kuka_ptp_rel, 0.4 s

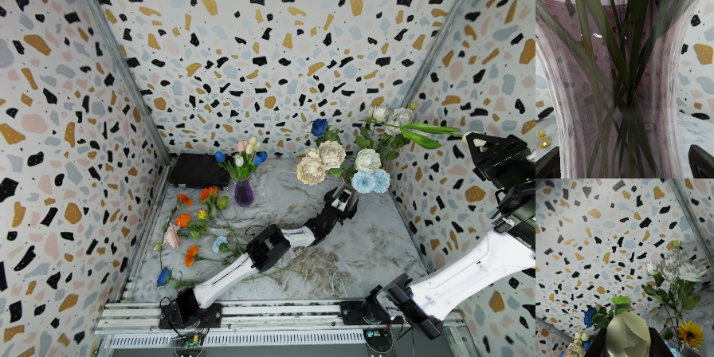R joints -60 71 121 -57 -65 32, 222 -395 579, 100 9 -5, 4 -79 -62, 30. L joints -61 166 127 46 -19 5, 421 -299 106, 76 -64 12, -64 -77 -5, 93. Camera -130 61 881, 64 -2 -76, -2 -100 1

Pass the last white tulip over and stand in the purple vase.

R: PTP_REL {A1 14.25, A2 2.12, A3 2.26, A4 7.30, A5 7.19, A6 3.65}
R: GRIP(25.2)
L: PTP_REL {A1 -0.81, A2 -9.38, A3 -15.48, A4 4.00, A5 -1.15, A6 -0.65}
L: GRIP(93.0)
